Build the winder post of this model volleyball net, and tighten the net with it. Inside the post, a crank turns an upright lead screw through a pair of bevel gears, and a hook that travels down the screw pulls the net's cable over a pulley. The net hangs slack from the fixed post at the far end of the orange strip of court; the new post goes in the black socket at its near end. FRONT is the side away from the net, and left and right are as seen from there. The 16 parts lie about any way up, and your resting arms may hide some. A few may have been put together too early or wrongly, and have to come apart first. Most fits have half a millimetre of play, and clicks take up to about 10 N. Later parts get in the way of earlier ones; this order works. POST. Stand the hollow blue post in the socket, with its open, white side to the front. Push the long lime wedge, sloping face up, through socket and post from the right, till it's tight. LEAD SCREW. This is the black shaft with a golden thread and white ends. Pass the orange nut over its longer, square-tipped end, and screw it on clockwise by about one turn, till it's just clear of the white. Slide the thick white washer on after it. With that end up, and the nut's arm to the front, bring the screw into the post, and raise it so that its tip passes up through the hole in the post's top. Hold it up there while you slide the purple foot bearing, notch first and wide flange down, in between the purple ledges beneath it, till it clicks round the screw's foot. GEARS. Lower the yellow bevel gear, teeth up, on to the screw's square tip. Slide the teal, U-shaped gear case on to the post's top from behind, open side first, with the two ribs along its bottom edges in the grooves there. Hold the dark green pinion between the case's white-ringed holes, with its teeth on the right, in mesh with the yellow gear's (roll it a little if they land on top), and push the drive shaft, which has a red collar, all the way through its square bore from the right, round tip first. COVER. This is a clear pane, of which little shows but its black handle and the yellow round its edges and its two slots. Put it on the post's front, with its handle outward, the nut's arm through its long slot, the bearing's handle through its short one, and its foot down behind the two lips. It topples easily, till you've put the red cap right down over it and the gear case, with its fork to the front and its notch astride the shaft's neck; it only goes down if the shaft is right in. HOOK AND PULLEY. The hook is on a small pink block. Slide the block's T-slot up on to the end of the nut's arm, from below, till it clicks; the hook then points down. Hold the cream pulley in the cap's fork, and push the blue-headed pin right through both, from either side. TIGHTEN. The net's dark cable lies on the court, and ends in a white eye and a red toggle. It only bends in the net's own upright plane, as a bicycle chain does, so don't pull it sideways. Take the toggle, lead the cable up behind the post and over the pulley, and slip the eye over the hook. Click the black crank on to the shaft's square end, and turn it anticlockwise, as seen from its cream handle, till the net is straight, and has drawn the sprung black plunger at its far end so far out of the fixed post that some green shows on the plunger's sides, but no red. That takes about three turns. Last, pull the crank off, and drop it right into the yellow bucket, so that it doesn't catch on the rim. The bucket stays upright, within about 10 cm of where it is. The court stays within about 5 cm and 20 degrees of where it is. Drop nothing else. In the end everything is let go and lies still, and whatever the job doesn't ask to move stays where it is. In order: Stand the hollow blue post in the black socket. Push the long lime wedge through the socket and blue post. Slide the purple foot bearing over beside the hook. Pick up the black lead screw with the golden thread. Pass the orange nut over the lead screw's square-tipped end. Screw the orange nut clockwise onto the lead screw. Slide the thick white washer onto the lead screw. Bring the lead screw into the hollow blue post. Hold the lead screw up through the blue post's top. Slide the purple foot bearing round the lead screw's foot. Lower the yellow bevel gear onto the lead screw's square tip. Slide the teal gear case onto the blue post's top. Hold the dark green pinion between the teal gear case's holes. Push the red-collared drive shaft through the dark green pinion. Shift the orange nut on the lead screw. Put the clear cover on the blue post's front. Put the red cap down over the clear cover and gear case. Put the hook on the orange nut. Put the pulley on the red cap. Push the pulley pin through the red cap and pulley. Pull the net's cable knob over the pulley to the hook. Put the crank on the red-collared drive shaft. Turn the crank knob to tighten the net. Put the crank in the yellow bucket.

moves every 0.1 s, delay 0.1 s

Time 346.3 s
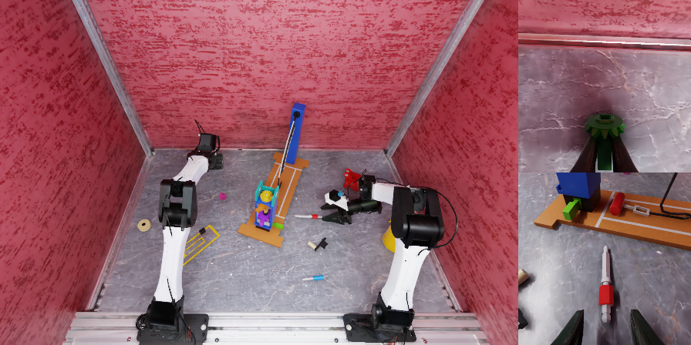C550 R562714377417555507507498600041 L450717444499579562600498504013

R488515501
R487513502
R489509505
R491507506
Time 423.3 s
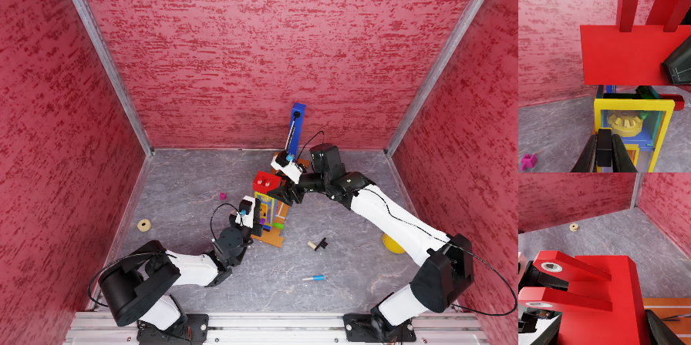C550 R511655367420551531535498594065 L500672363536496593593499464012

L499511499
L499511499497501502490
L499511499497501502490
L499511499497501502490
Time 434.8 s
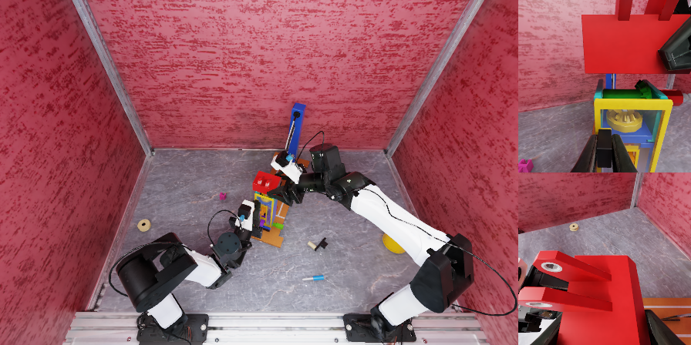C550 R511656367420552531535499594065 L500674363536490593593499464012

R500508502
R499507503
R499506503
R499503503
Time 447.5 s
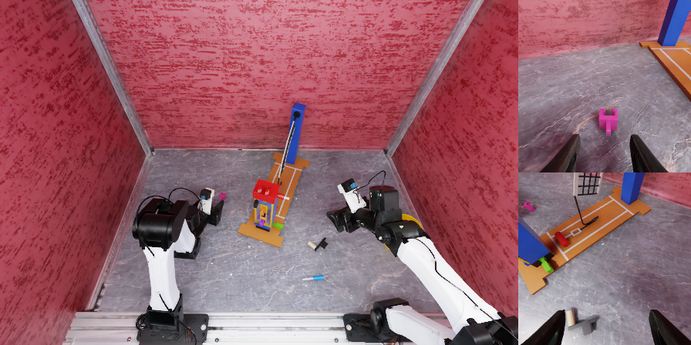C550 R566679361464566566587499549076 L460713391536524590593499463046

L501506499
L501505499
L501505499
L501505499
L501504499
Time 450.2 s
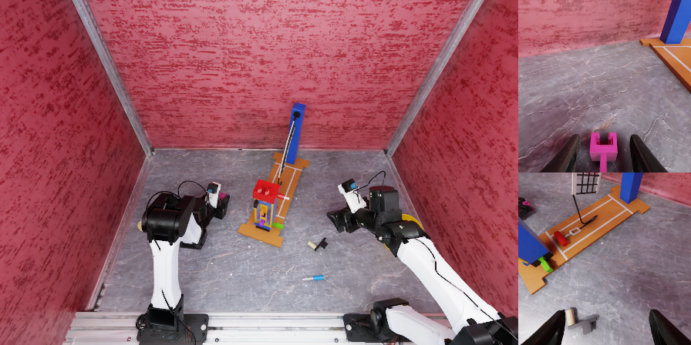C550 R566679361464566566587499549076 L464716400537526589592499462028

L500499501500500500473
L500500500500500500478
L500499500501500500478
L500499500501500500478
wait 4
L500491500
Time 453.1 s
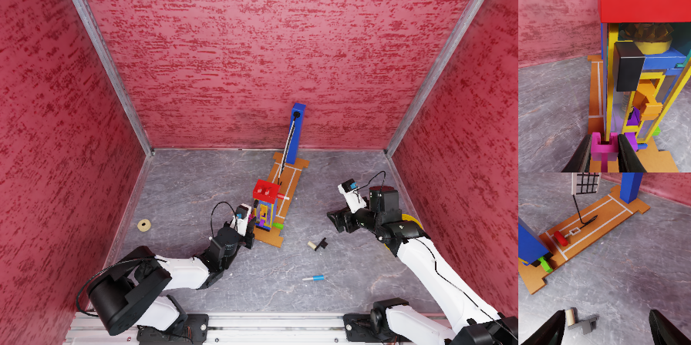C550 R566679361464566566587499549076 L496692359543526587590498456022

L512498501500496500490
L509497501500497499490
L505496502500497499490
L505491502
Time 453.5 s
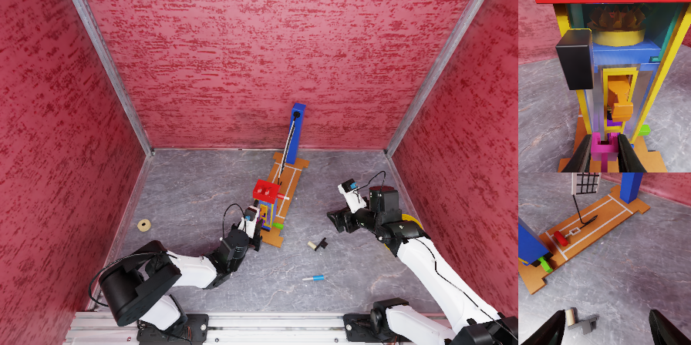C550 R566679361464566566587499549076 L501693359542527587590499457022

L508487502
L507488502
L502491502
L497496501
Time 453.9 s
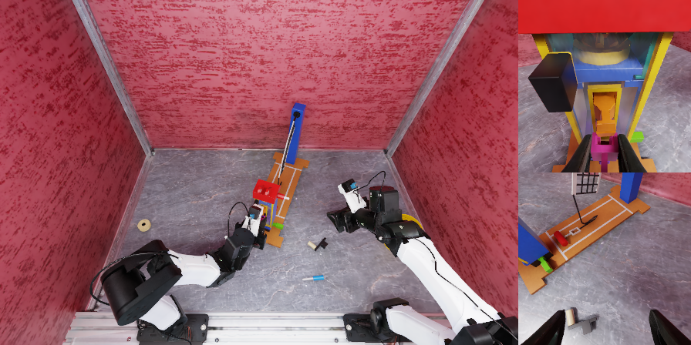C550 R566679361464566566587499549076 L504691359542526587590498457022

L497497500
L498495500
L498494501
L499494501
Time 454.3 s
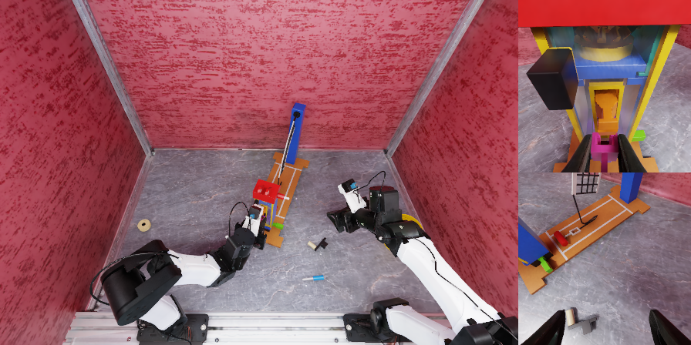C550 R566679361464566566587499549076 L503691359540528587591499458022

L499493501
L500495501
L500498500
hold
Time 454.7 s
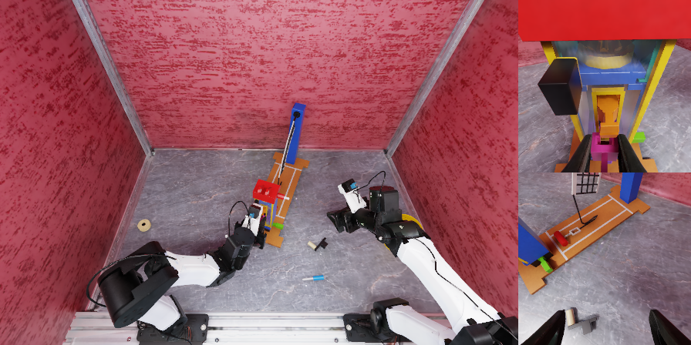C550 R566679361464566566587499549076 L503690359540527588591499459022

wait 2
L501498499501497500490
L501496499501494499490
L502495499501492499490
L500496500500490499490
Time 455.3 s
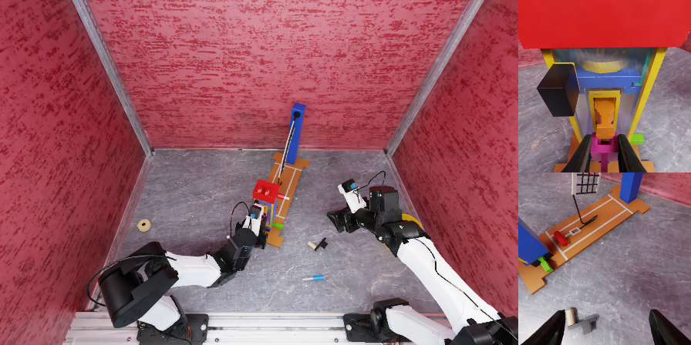C550 R566679361464566566587499549076 L504688359538526589592498461022

L498500500500492500490
L496504501499494501490
L495507501499496502490
L497507501499498502490
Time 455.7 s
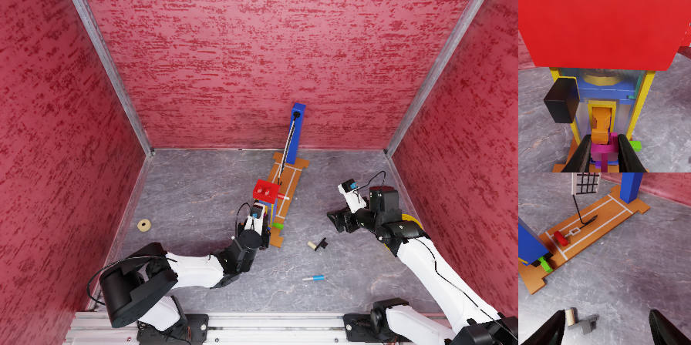C550 R566679361464566566587499549076 L504686359532524592594497467022

L499506501
L500507500
L500507500
L500506500
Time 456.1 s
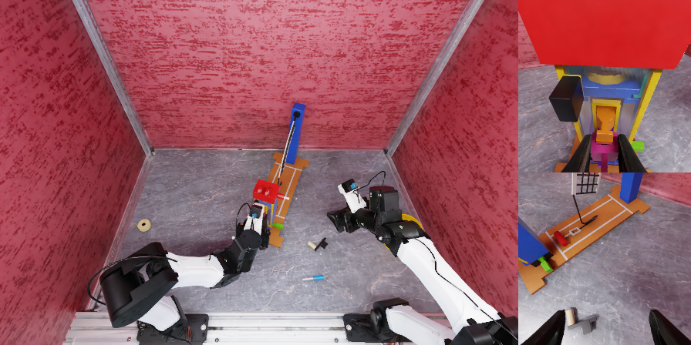C550 R566679361464566566587499549076 L504687359531524592595498468022

L500503500
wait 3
L499502500501501502490
L498503501502503503490
L498503501502503503490
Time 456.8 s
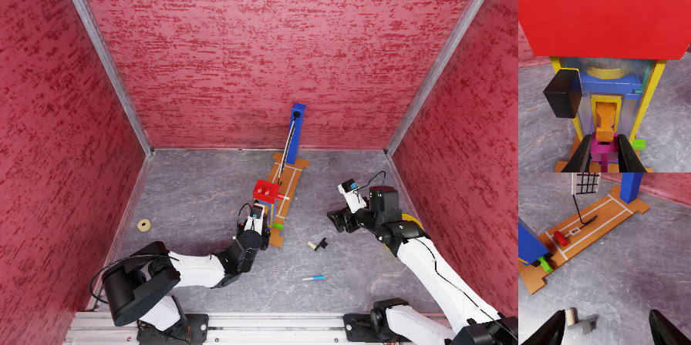C550 R566679361464566566587499549076 L504688359531525592595498468022

L500502500502503502490
L499503499501502502490
L498503499
L498503499
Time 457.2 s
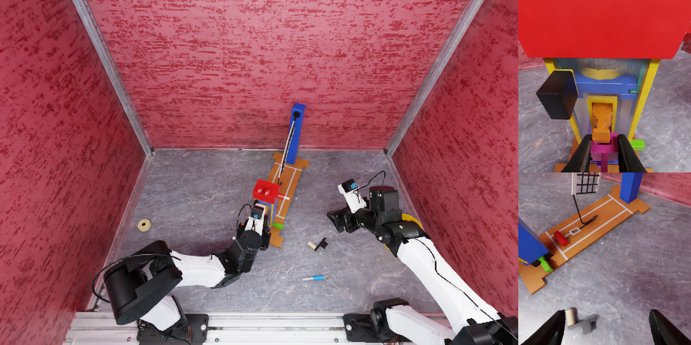C550 R566679361464566566587499549076 L505688359532524592594499467022

L498503499
L498502500
hold
hold
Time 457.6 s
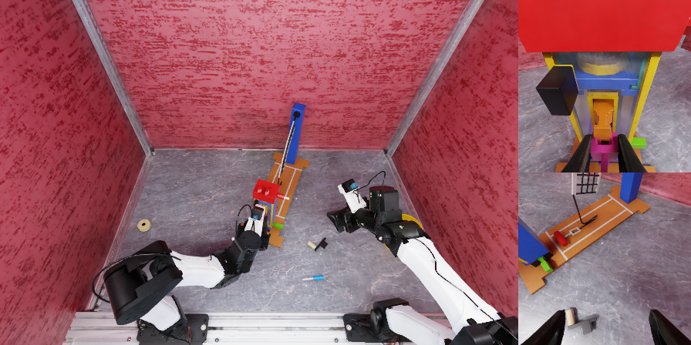C550 R566679361464566566587499549076 L504688359533524591594501466022

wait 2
L500499500
L500498500
L500498500
L500498500
L500498500
L500498500
L500498500
L500498500
L500498500
L500498500
L500498500
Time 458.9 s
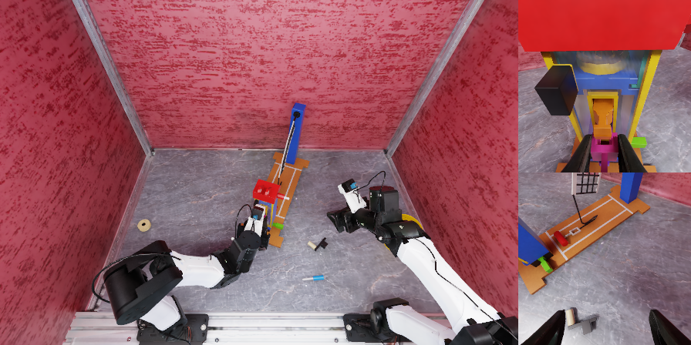C550 R566679361464566566587499549076 L504689359533525591594501465022

L500497500
L500497500
L500498500
hold
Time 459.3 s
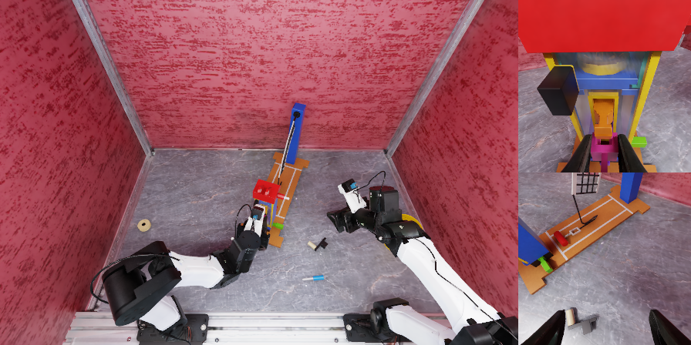C550 R566679361464566566587499549076 L504688359533525591594501465022

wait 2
L500498501
L500497501
L500497501
L500497501
L501497501
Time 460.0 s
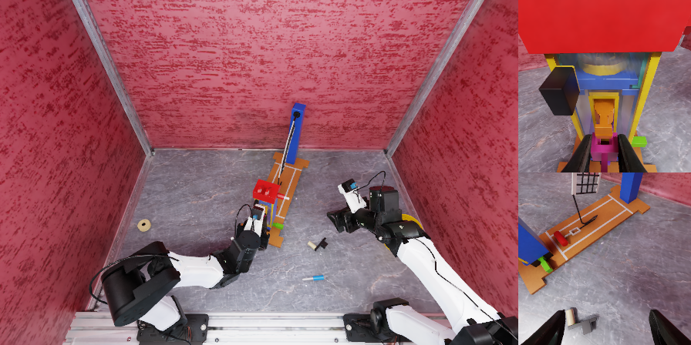C550 R566679361464566566587499549076 L504688358533525591594501465022

L501497501
L501497501
hold
hold
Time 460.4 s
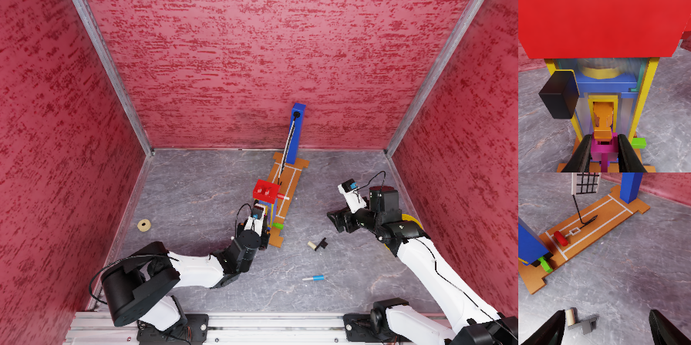C550 R566679361464566566587499549076 L504688359533524591594501465022

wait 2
L499498500
L499496500
L499494500
L500494501
L501495500
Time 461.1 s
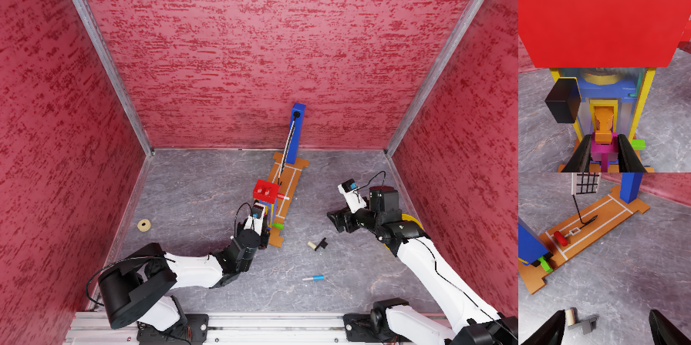C550 R566679361464566566587499549076 L504685359534524591594501465022

L501496499
L501497499
L501498499
hold
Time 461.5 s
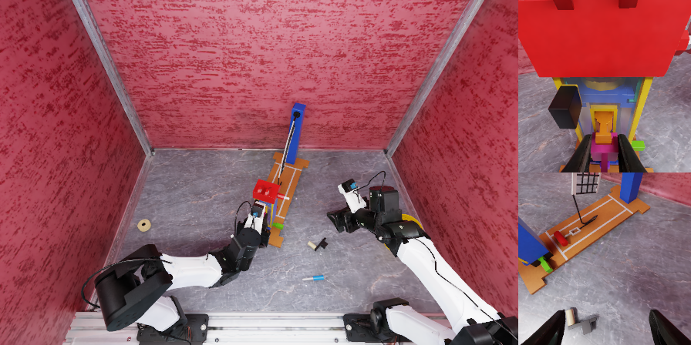C550 R566679361464566566587499549076 L504685359533524591594501465022

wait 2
L500496499501501500490
L500492500
L500490500
L501489499501501501490
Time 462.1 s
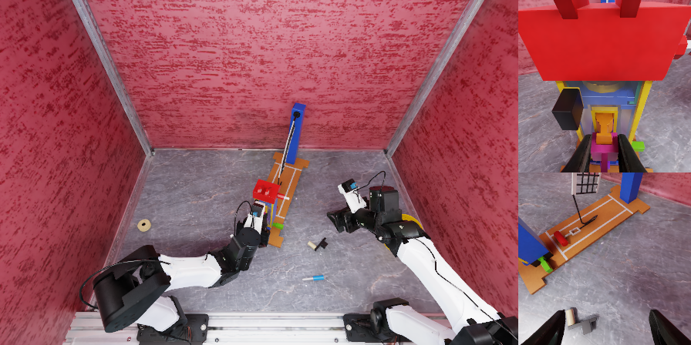C550 R566679361464566566587499549076 L504684359533524591594501466022

L502489500
L502487500
L502485501503501500490
L502483501503501499490
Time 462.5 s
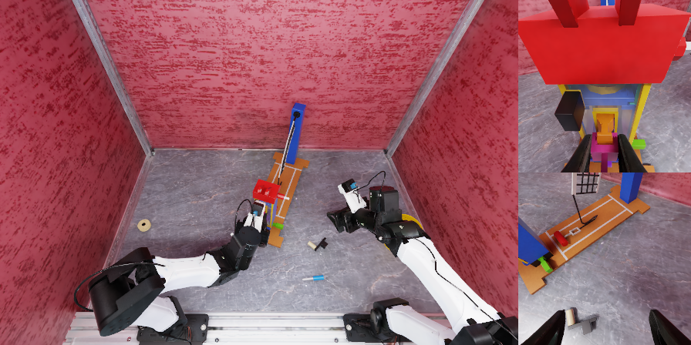C550 R566679361464566566587499549076 L504683358532527591594503465022

L502483501504501498490
L502483502504501497490
L502483502504500497490
L502483502504500496490
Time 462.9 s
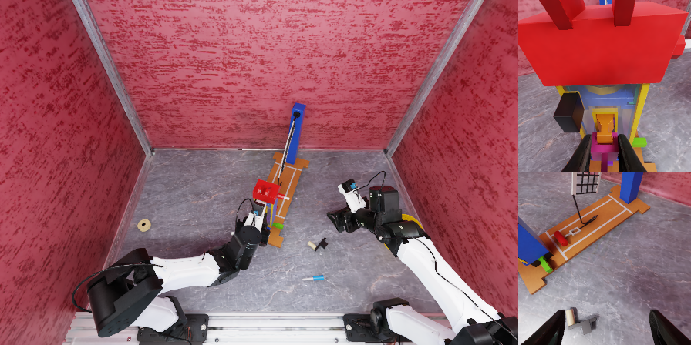C550 R566679361464566566587499549076 L504683358532528590594505465022

L502483502504500496490
L502483502504500496490
L502484502504500496490
L502487502504500497490
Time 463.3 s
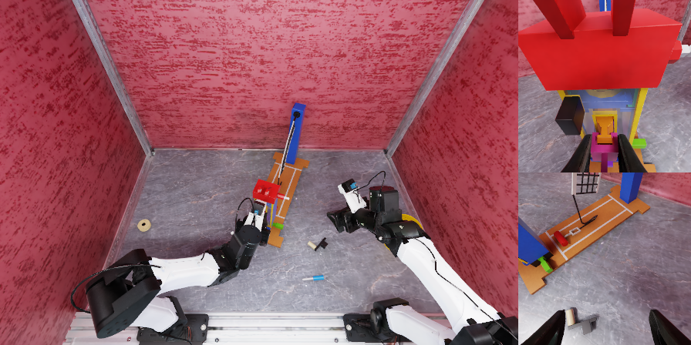C550 R566679361464566566587499549076 L504681358533527591594505465022

L501494502502500498490
L501494502502500498490
L501494501502500497490
L501494501502500497490
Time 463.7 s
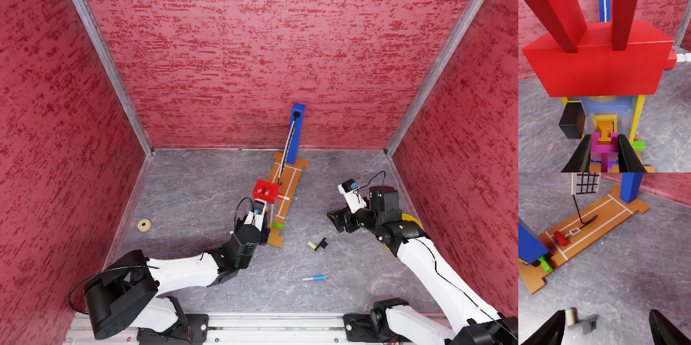C550 R566679361464566566587499549076 L504680358533526591593505465022

L501495501502500497490
L501495501502500497490
L501495501502500497490
L501495501502500497490
L501495501502500497490
L501495501502500498490
L501495501
L501495501
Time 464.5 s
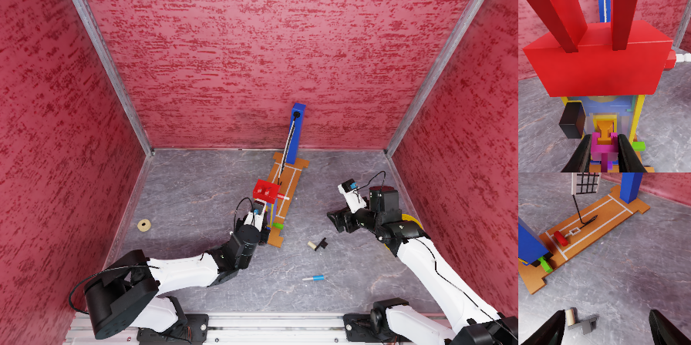C550 R566679361464566566587499549076 L504680358533525591593505465022

L501495501
L501493501
L501490501
L501488501
L501485501
L501486501
L501485501
L501486501
L501486501
L501486501
L501486501
L501486501
L501486501
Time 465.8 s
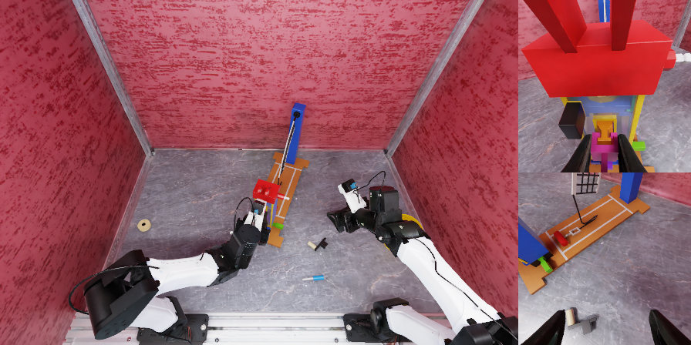C550 R566679361464566566587499549076 L504680358533526591593505464022

L501486501502499497490
L501486501503499496490
L501487501503499496490
L501487501503499496490
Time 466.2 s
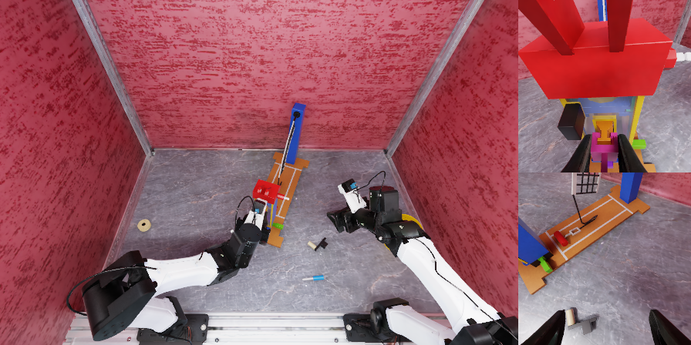C550 R566679361464566566587499549076 L504680358533528590593506464022

L501487501503499496490
L501487501503499496490
L501487502503499496490
L500488502503499496490
L500488502503499496490
